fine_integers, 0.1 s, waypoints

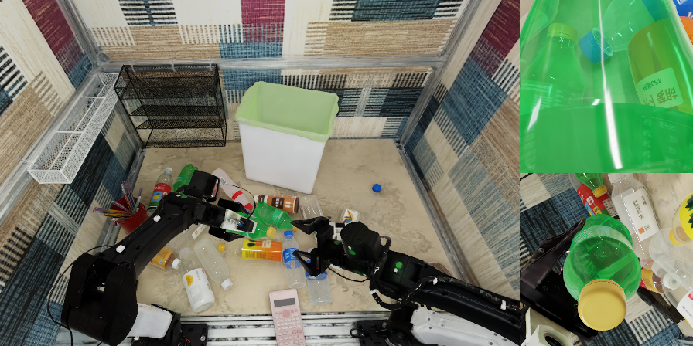R 190 -40 209, 52 75 -40, -55 -6 -83, 87. L 268 105 149, 13 -68 -72, -85 30 -44, 62. Camera -119 49 868, 63 0 -78, -2 -100 -2
18999,-4044,20926,-17269,9840,-1191,8738,26780,10457,14866,13804,-23197,10179,6158

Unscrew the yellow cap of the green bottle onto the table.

19340,-4052,21869,-16830,9817,-1247,8759,27672,9899,15705,12676,-23387,11158,5448
